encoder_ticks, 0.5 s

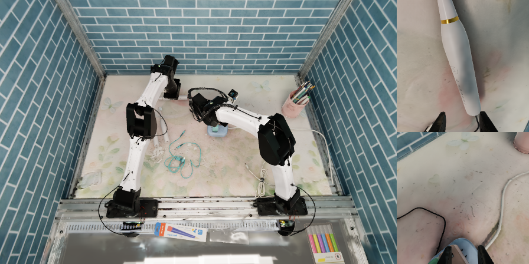R joints 44 121 97 -58 50 83, 397 -98 131, 60 -49 -64, -67 -74 -5, 26. L joints -14 152 146 -66 5 -95, 551 143 58, 27 -17 -95, 94 -17 30, 34. Camera -157 50 930, 49 -2 -87, -2 -100 1
2553,3422,3154,1389,2622,2994,26,1885,3774,3713,1291,2107,973,34

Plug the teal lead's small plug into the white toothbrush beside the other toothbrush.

2621,3494,3284,1278,2597,3071,27,1907,3638,3536,1249,2113,1191,34
